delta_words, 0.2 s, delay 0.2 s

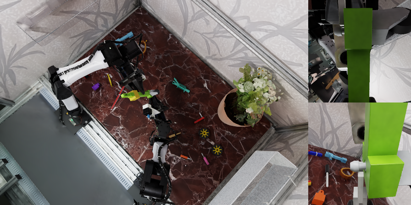R -10 967 242, -32 -8 94, 84 -49 25, 11. L -60 853 229, 51 28 -81, 80 -50 33, 18. Camera 1166, 0 98 21, 100 0 0

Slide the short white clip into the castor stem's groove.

R left 1 near 1 tipnear 1 ccw 2 tipright 1 close 11 L left 1 up 3 near 1 tipnear 1 close 18
